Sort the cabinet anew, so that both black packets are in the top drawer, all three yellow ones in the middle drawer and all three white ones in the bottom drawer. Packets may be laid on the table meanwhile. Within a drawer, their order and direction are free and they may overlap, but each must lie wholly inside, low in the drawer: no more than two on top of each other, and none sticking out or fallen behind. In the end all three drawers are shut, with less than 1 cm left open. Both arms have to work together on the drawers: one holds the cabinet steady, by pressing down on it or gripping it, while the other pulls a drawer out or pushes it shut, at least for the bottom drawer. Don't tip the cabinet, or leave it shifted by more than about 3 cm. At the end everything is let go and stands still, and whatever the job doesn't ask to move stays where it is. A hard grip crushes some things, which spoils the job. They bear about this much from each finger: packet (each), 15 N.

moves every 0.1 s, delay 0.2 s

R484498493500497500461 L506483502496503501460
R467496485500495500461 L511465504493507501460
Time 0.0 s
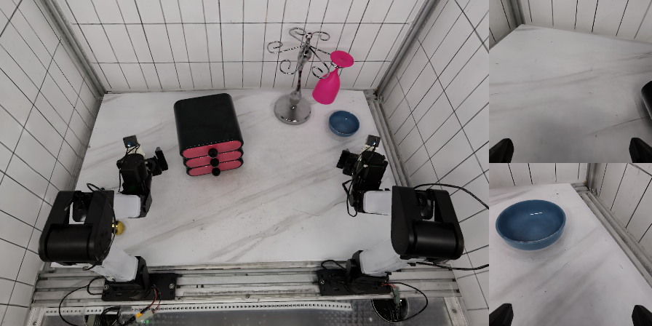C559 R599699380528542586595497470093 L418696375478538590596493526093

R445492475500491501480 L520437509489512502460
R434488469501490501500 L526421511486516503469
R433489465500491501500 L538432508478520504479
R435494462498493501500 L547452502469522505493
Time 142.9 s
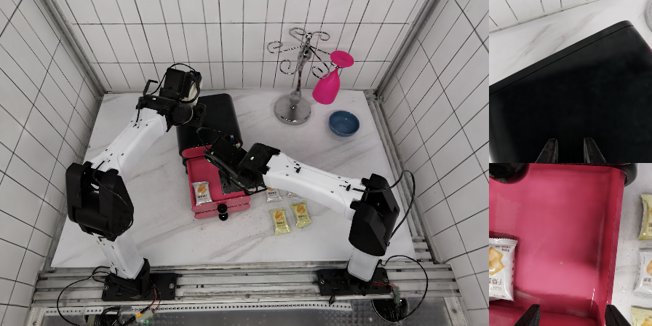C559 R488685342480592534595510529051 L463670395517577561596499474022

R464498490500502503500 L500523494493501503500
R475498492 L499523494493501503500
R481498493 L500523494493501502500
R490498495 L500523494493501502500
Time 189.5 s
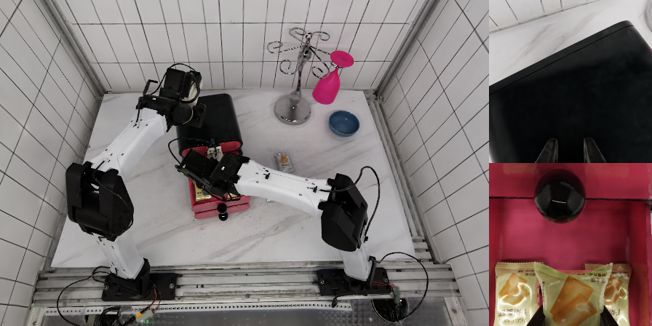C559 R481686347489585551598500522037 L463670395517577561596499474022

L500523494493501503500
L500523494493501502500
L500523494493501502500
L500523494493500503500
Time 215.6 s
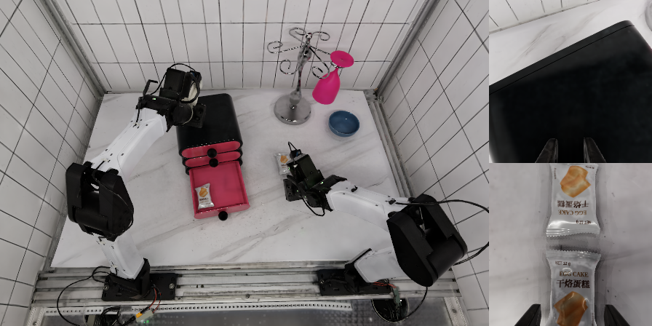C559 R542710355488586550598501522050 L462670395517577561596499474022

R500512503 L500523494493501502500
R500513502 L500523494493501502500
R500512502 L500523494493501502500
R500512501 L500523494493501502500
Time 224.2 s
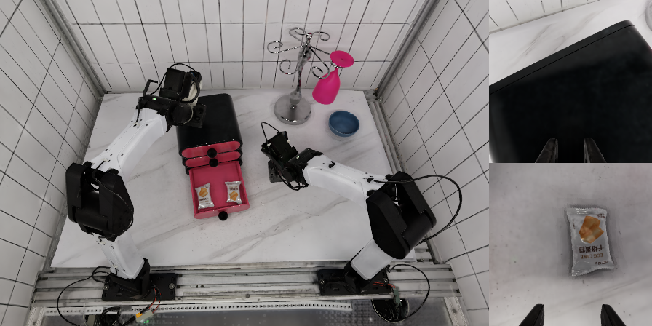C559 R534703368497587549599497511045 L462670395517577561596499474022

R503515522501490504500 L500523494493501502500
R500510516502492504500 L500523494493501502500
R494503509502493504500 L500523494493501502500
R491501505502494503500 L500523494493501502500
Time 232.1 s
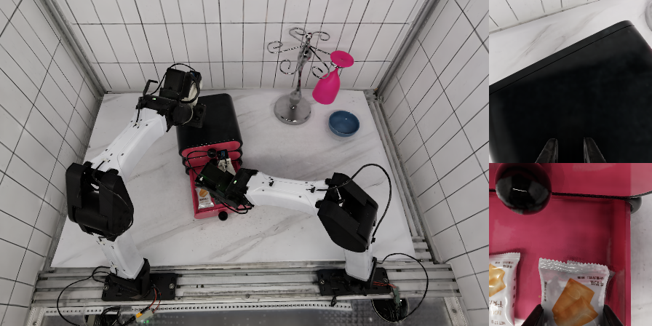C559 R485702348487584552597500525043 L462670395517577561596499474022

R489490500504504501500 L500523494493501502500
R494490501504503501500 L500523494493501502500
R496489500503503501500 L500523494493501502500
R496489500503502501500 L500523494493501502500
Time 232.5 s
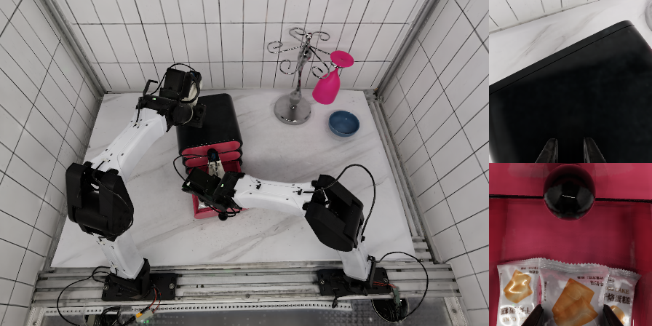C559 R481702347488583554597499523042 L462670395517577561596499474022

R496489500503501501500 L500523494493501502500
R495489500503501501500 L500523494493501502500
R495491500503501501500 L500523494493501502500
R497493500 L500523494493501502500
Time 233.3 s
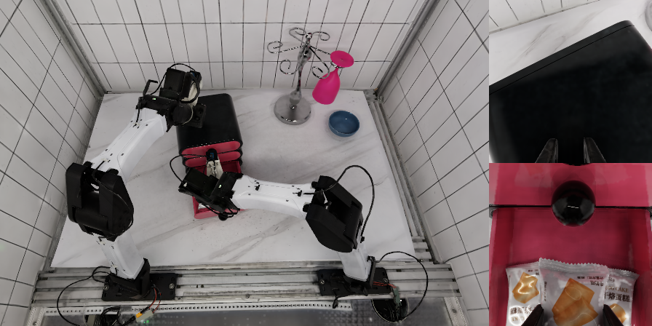C559 R480700347488582557598499521042 L462670395517577561596499474022

L500523494493501502500
R500503500 L500523494493501502500
R500506499 L500523494493501502500
R500507499 L500523494493501502500
R500510499 L500523494493501502500
R500513498 L500523494493501502500
R501515497 L500523494493501502500
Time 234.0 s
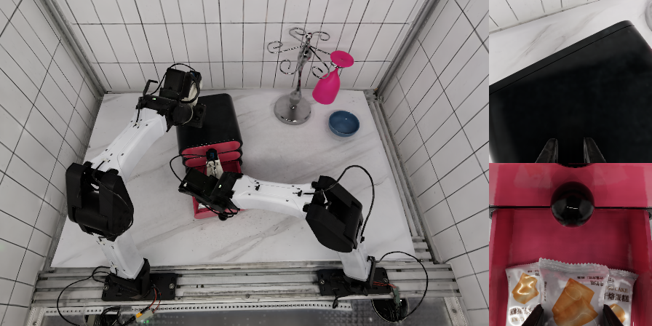C559 R480699347488581557598500521042 L462670395517577561596499474022

R502517497 L500523494493501502500
R503518496 L500523494493501502500
R502516497 L500523494493501502500
R502516497 L500523494493501502500
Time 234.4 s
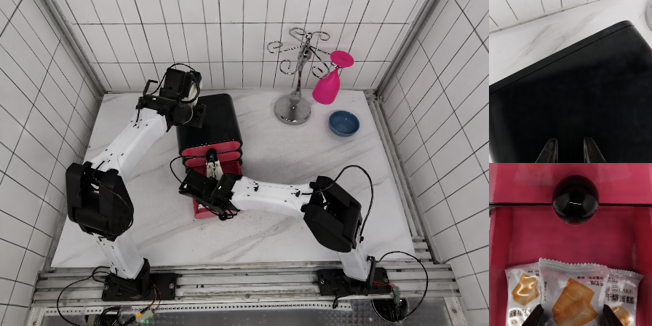C559 R480702347488581557598500521042 L462670395517577561596499474022

R502516497 L500523494493501502500
R502516497499500500500 L500523494493501502500
R502516498 L500523494493501502500
R502517498497500500500 L500523494493501502500
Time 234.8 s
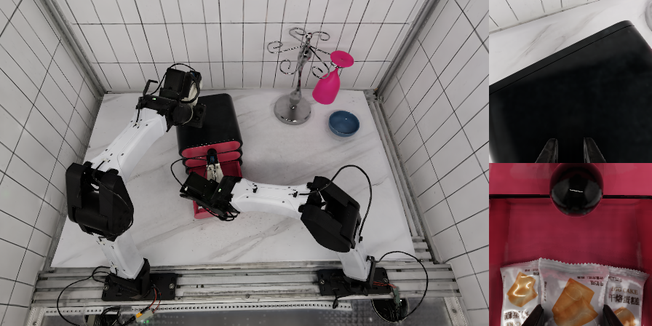C559 R480704347488581557598500521042 L462670395517577561596499474022

R502516498497500500500 L500523494493501502500
R503518497496499499500 L500523494493501502500
R503519497494499499500 L500523494493501502500
R503519497494499499500 L500523494493501502500
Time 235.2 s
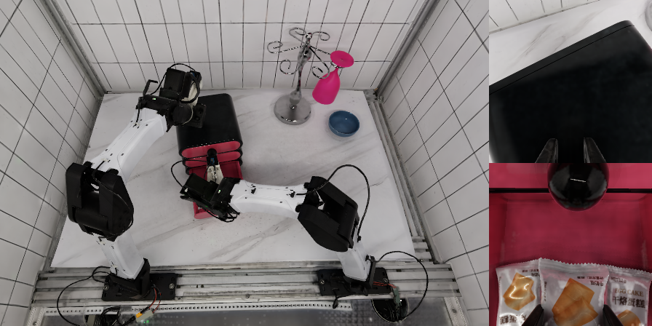C559 R479706347488581557598500520042 L462670395517577561596499474022

R503519498493499499500 L500523494493501502500
R502518498493499499500 L500523494493501502500
R502515499493500500500 L500523494493501502500
R502511500494500500500 L500523494493501502500
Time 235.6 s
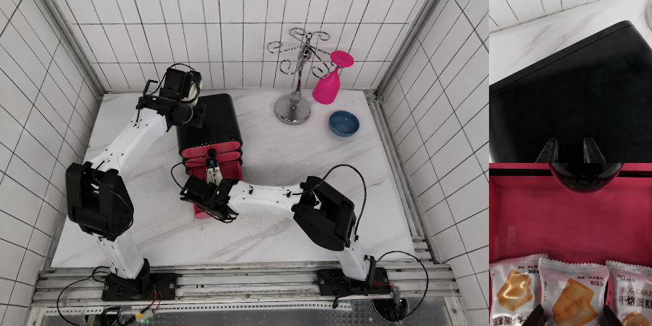C559 R479709346489583554598499521042 L462670395517577561596499474022

R502506501495500501500 L500523494493501502500
R501504501496500501500 L500523494493501502500
R501504501497500501500 L500523494493501502500
R502504501 L500523494493501502500
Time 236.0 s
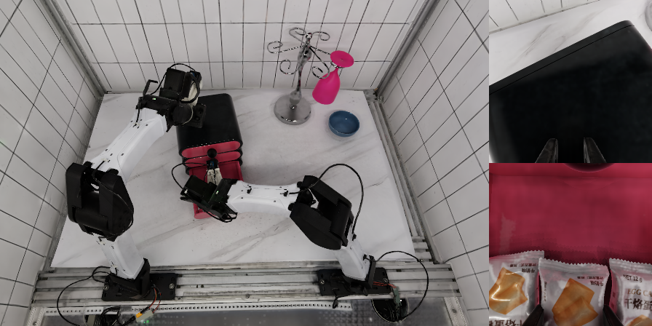C559 R479712346489585552598499521042 L462670395517577561596499474022

R502503500 L500523494493501502500
R501503500 L500523494493501502500
R501502499 L500523494493501502500
R501502499 L500523494493501502500
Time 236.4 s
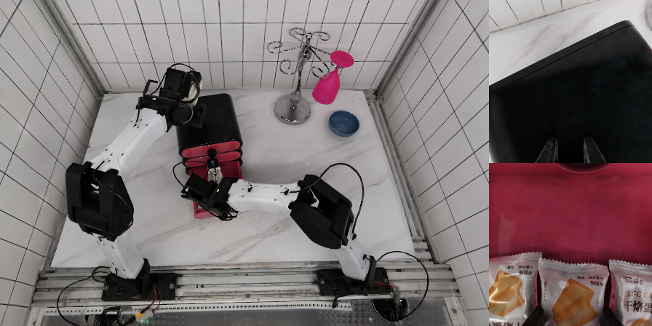C559 R480712346489586550598501521042 L462670395517577561596499474022

R501502500 L500523494493501502500
R501502500 L500523494493501502500
R501502500 L500523494493501502500
R501502500 L500523494493501502500
L500523494493501502500
R501502500 L500523494493501502500
L500523494493501502500
L500523494493501502500
L500523494493501502500
R501501500500500499507 L500523494493501502500
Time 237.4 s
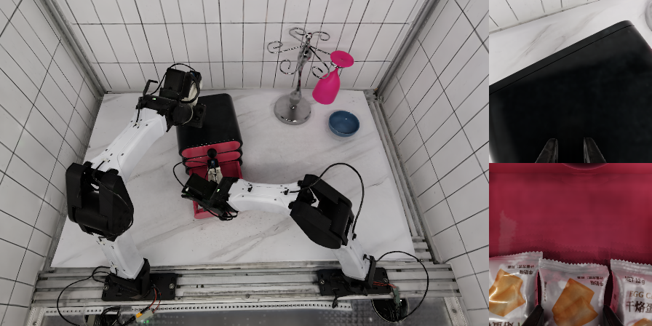C559 R479712346488586549598501521042 L462670395517577561596499474022

R501500500500500499507 L500523494493501502500
R501500500500500499505 L500523494493501502500
L500523494493501502500
R501484497 L500523494493501502500
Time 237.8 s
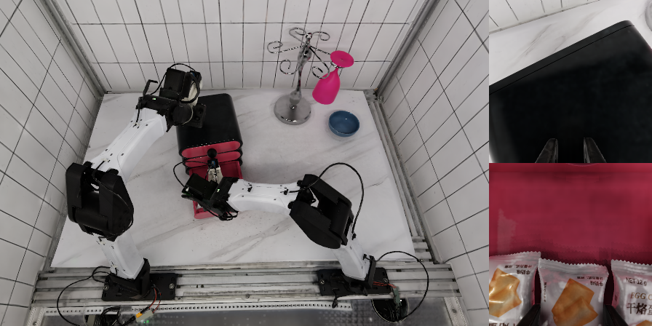C559 R480713346489586549598501521048 L462670395517577561596499474022

R501469494 L500523494493501502500
R503454480506500501500 L500523494493501502500
R503439469512500504500 L500523494493501502500
R505447453522500507500 L500523494493501502500
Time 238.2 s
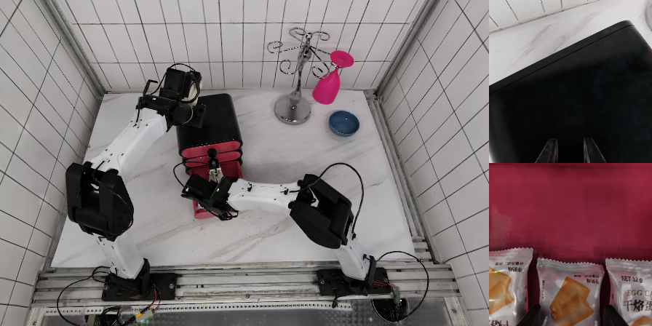C559 R481711345492587548598497521049 L462670395517577561596499474022

R508464444529501509500 L500523494493501502500
R508491459533503509500 L500523494493501502500
R503505479535504511500 L500523494493501502500
R496505500533506514500 L500523494493501502500
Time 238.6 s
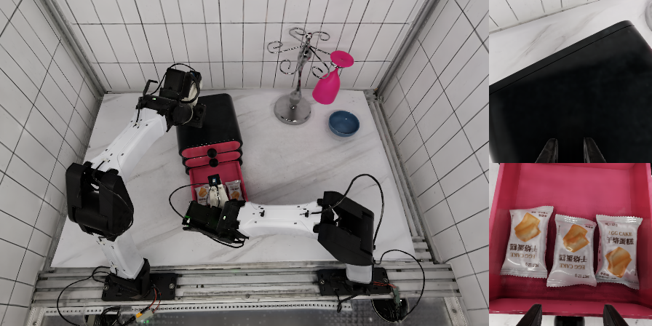C559 R484703328487577562596495526049 L462670395517577561596499474022

R492503510530506515500 L500523494493501502500
R490500511524505514500 L500523494493501502500
R490495506519503512500 L500523494493501502500
R489488503514501510500 L500523494493501502500
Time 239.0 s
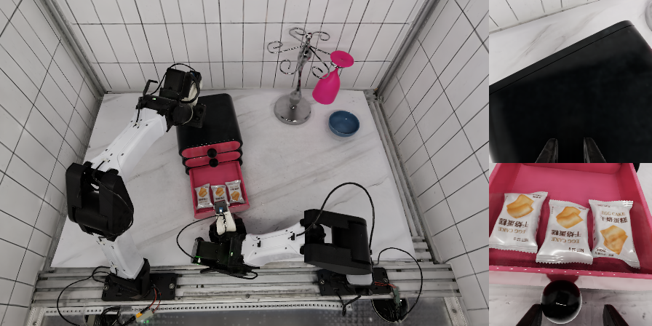C559 R487711326485557581597493523049 L462670395517577561596499474022

R491486502509501508500 L500523494493501502500
R493487500506501506500 L500523494493501502500
R496490499505500504500 L500523494493501502500
R497492499504500502500 L500523494493501502500
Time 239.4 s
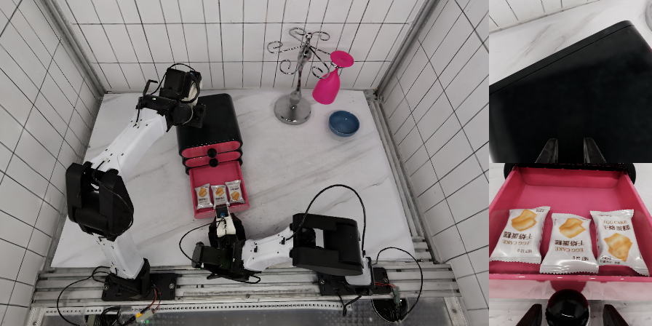C559 R485711327482547586598498522049 L462670395517577561596499474022

R498493498503500502500 L500523494493501502500
R498494498 L500523494493501502500
R499496499 L500523494493501502500
R499497500 L500523494493501502500
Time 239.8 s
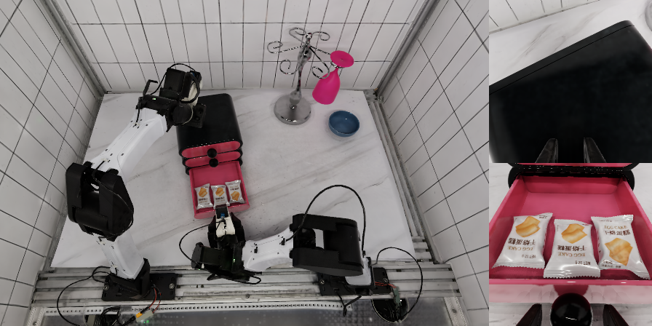C559 R485710327481544588598500522049 L462670395517577561596499474022

R500497500 L500523494493501502500
L500523494493501502500
L500523494493501502500
R497497507500500502517 L500523494493501502500
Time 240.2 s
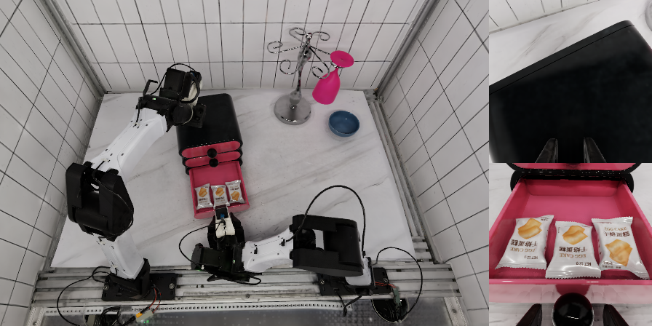C559 R484709327481543588598500521049 L462670395517577561596499474022

R493495515500500503517 L500523494493501502500
R490493529504500505509 L500523494493501502500
R488493540507500506500 L500523494493501502500
R487496551510500506500 L500523494493501502500
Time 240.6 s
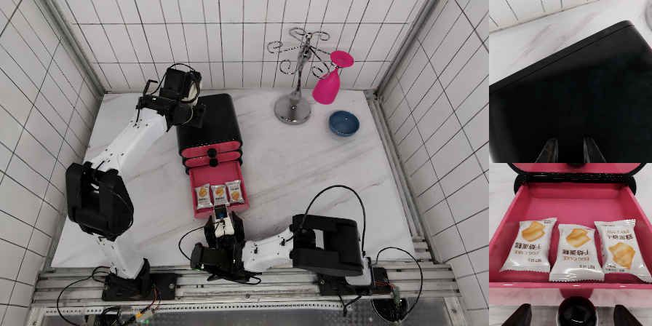C559 R483708328480542588598501522065 L462670395517577561596499474022

R487499556513500504500 L500523494493501502500
R488500559514499502500 L500523494493501502500
R487498559514498502500 L500523494493501502500
R485495554512497502500 L500523494493501502500
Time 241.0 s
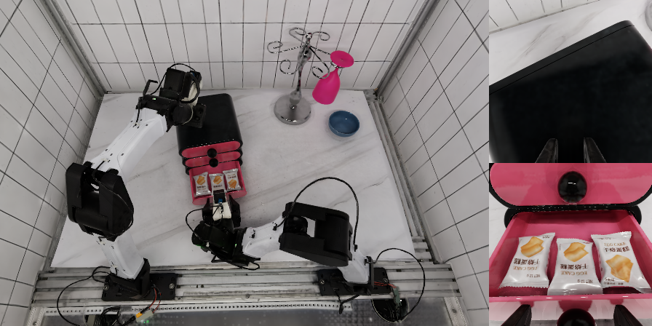C559 R481708343480532593598503520065 L462670395517577561596499474022

R482492548510496503500 L500523494493501502500
R481491540508495503500 L500523494493501502500
R483492535505495503500 L500523494493501502500
R485495528504495502500 L500523494493501502500
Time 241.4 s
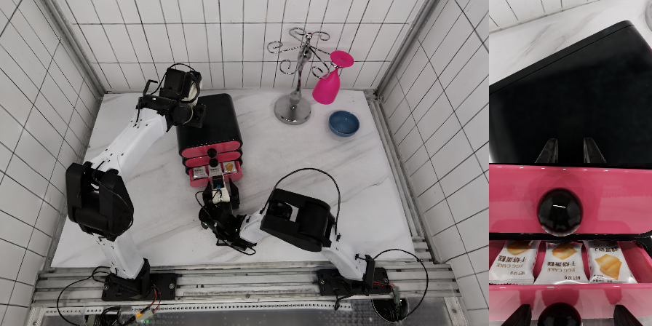C559 R479710358483523596598499518065 L462670395517577561596499474022

R487497523502495502500 L500523494493501502500
R489499516501496502500 L500523494493501502500
R490500510501496502500 L500523494493501502500
R491501507500496503500 L500523494493501502500
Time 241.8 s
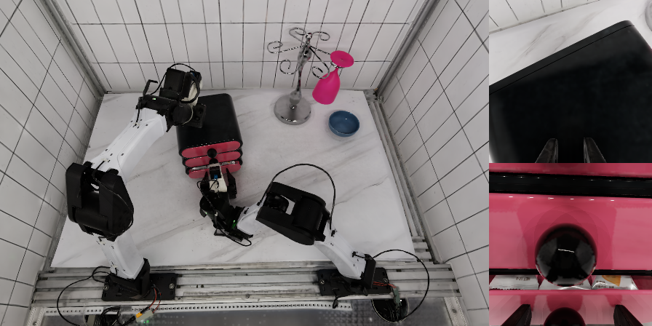C559 R477708366482519596598498519065 L462670395517577561596499474022

R492502506500496503500 L500523494493501502500
R493502506500497503500 L500523494493501502500
R493502506500497503500 L500523494493501502500
R495501506500497502500 L500523494493501502500
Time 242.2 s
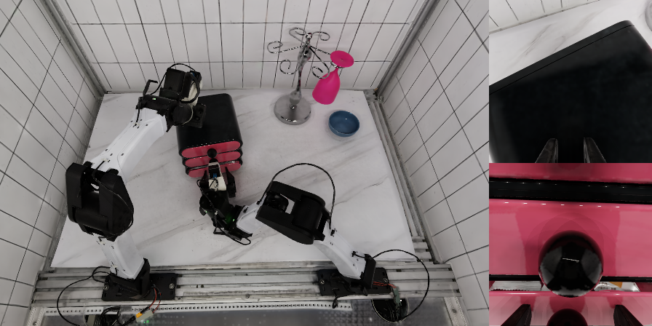C559 R476708366480519596598498520065 L462670395517577561596499474022

R497500504 L500523494493501502500
R498499502 L500523494493501502500
L500523494493501502500
L500523494493501502500
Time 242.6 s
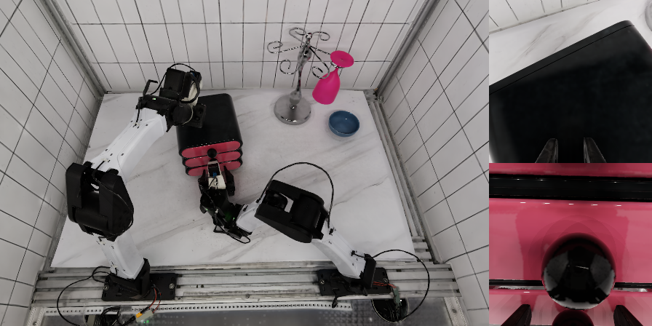C559 R475708368478519596597500523065 L462670395517577561596499474022

L500523494493501502500
R500500501 L500523494493501502500
R499501503 L500523494493501502500
R499501504 L500523494493501502500
R500501505 L500523494493501502500
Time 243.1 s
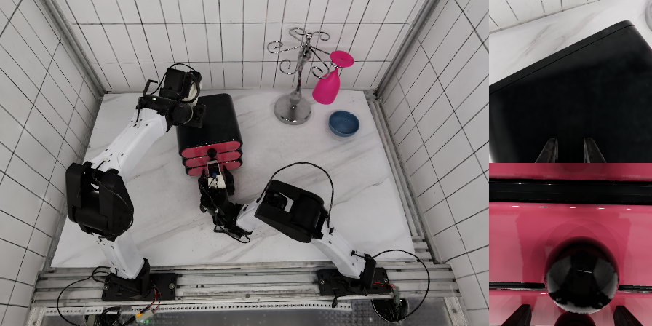C559 R474708368477518596597500523065 L462670395517577561596499474022

R501501506 L500523494493501502500
R500500500 L500523494493501502500
L500523494493501502500
L500523494492501502500
L500523494493501502500
R503500485499500500500 L500509494493501502538
R506500470497500499500 L501495495493501502538
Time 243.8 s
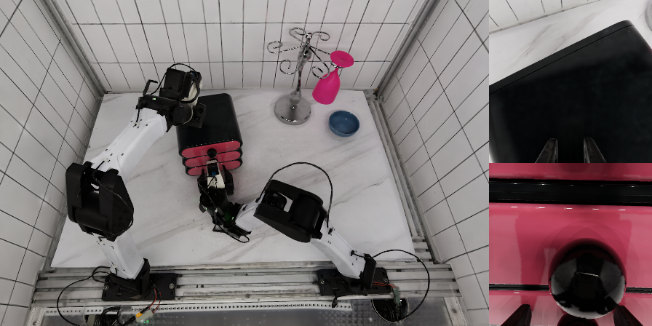C559 R474708368477518596597500523065 L462670395517577561596499474022

R513492450492500498500 L497480489493500503520
R517478435488500498500 L495465485496500502500
R518451442489501500500 L492462476
R523439456489503501500 L492459474506500499500
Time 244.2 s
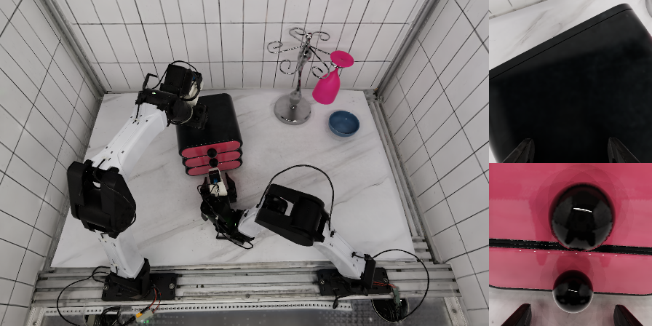C559 R477711360477525594597497525065 L462669391516583553596498473059

R529447469490504498500 L492459475509500497500
R533462474490504493500 L494457479512500497500
R530477477491503491500 L497460490513500496500
R524481477492502491500 L500466498513500496500
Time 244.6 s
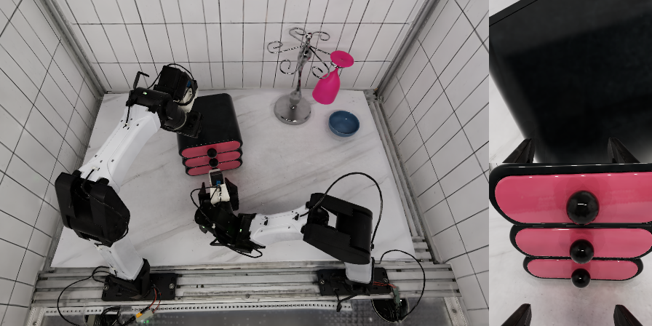C559 R480688346474533591596506526065 L458665378514588545596499473059

R518482482494502494500 L502471505513500496500
R515482486496501496500 L504472510513500496500
R512487490498501497500 L504471512513500496500
R509491492 L505469514514500496500
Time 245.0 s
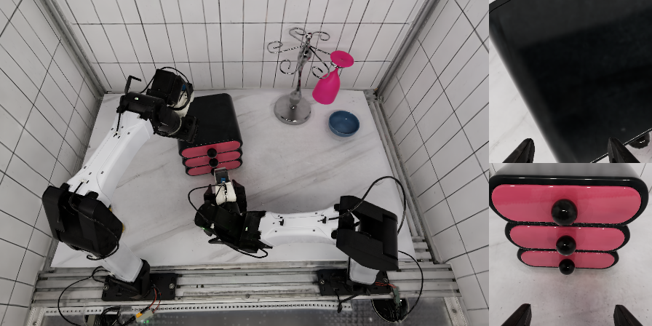C559 R484684342477540589597501525065 L457665374514588545596499473059

R506492493 L505469514514500496500
R504491494 L505469514514500496500
R503489494 L505470514514500496500
R502489496 L505474514512500497500
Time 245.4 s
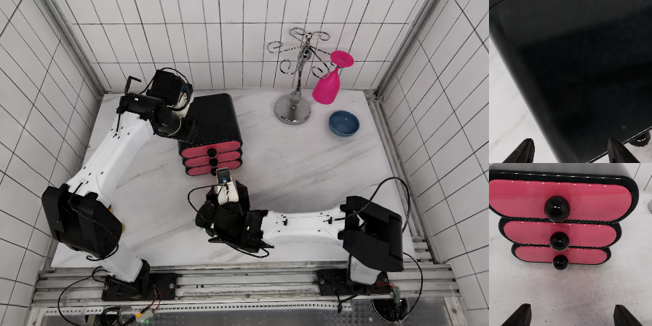C559 R487684341479542588597498524065 L457664374514588545596499473059

R502492498 L504482513509500497500
R502496500 L503490511506500498500
L502496506503500499500
L501498503
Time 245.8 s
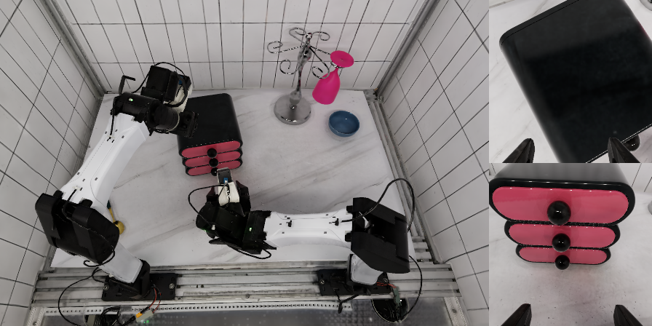C559 R487681340478542588597500525065 L458658376516583553596499473059

hold
hold
hold
L500502499
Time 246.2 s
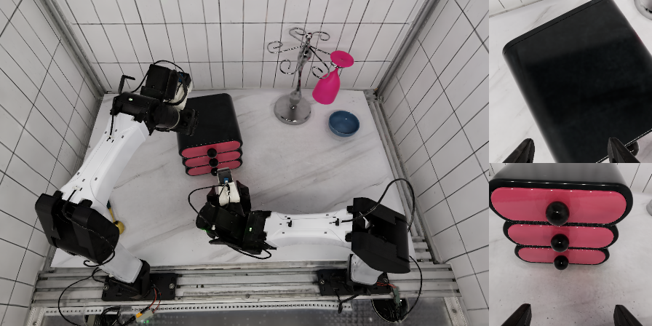C559 R487681340478542588597500524065 L458657377517581555596499473059

L500502499
L500502499
L500502499
L500502499
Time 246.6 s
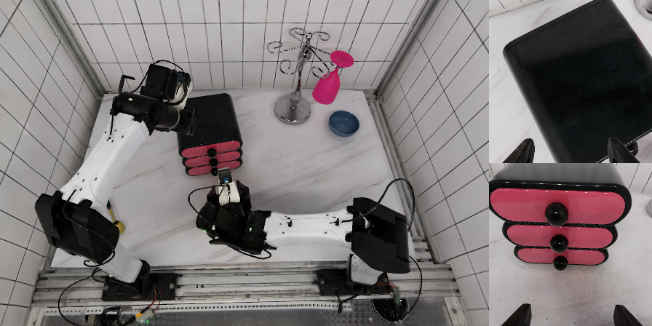C559 R487681340479541588597499524065 L458657377517581556596499473059

L500502499
L500502499
L500502499
L500502499
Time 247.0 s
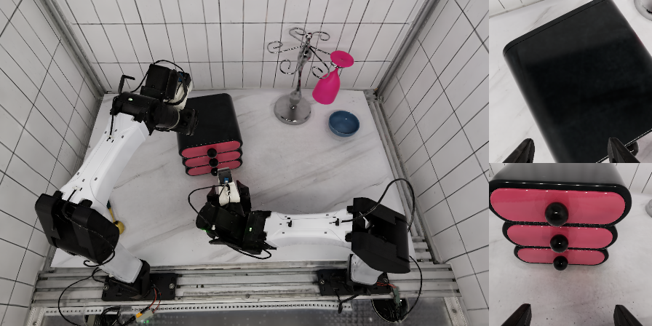C559 R487681340479541588597499524065 L458657377517581556596499473059

L500502499
L500502499
hold
L500502500
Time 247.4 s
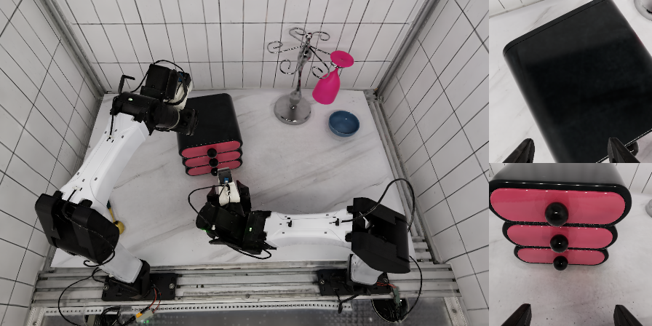C559 R487681340479541588597499524065 L458657377517581556596499473059

L500502500
done
